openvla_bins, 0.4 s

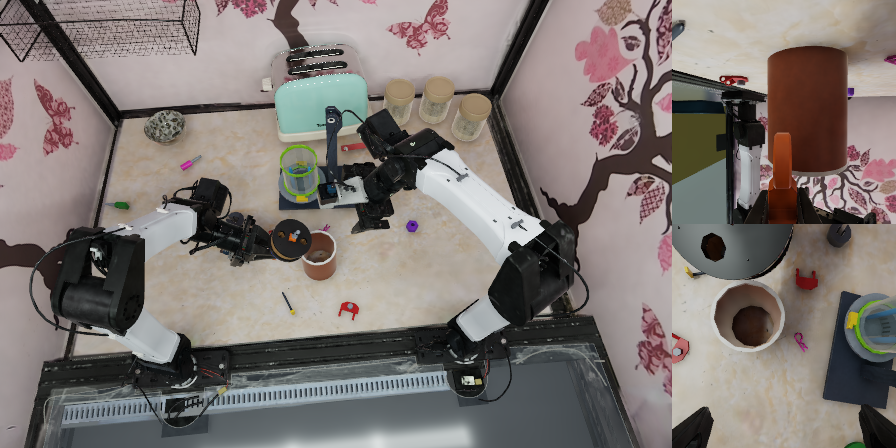R 31 -32 814, -49 38 79, -24 -93 29, 95. L -130 61 872, 90 31 30, 16 -88 44, 14. Camera 915, -1 -45 -89

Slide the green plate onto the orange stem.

158 111 161 127 153 130 254 128 128 128 128 128 128 0
